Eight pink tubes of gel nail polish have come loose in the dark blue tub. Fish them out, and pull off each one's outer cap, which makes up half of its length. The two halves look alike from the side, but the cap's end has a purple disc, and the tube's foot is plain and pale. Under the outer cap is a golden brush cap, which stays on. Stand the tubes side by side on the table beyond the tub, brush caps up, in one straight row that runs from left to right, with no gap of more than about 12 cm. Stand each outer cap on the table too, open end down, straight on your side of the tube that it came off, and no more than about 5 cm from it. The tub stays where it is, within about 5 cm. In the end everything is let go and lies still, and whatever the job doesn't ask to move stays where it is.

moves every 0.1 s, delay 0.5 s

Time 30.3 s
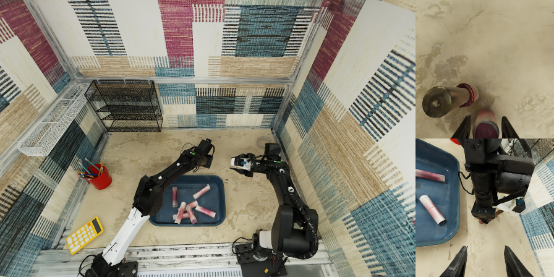C548 R528677369420544540515449585044 L499718401522581554593500462036

L494461488500504501500
L494448485501506500500
L495437485503507499500
L496435486503507499500
L498450489503506499500
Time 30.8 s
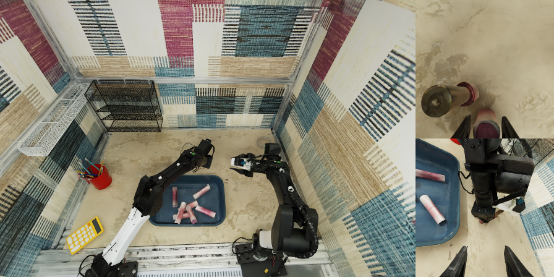C548 R528677369420544540515449585044 L498719400521582553593501462036

L497464486501508500500
L497470484501510501500
L497468483501510501500
L497465486502510500500
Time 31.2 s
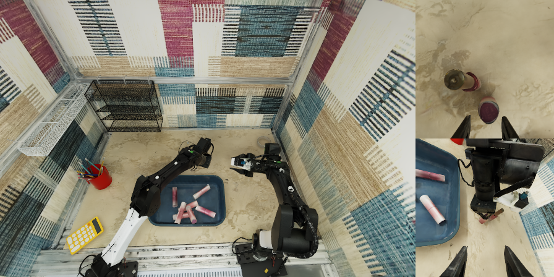C548 R528677369420544540515449585044 L497709397522583552591501459036

L498465488503509499500
L497469488503508499500
L498472488502508499500
L499471489503508499500
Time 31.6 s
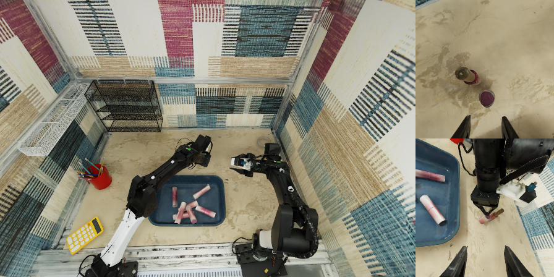C548 R528677369419543540515449585044 L496706394524584549588502453036

L499471491503507498500
L499473492503505498500
L499474495503504498500
L499476496503503498500
